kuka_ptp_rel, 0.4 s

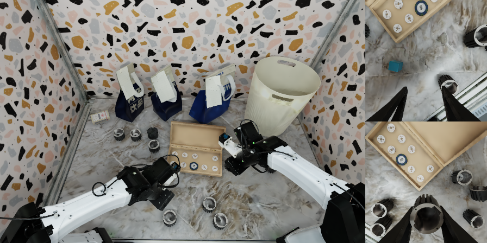R joints 25 85 62 -47 -4 -13, 292 -153 112, 28 21 -94, 63 -77 2, 50. L joints -48 71 47 -47 -4 -6, 180 117 94, 26 -20 -94, -67 -75 -3, 64. Camera -109 53 868, 63 -1 -78, 0 -100 2

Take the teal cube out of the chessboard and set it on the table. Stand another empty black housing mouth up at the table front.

R: PTP_REL {A1 10.79, A2 -4.22, A3 -5.50, A4 3.12, A5 2.04, A6 7.15}
R: GRIP(35.8)
L: PTP_REL {A1 10.43, A2 7.31, A3 5.36, A4 2.43, A5 2.32, A6 7.38}
L: GRIP(64.8)
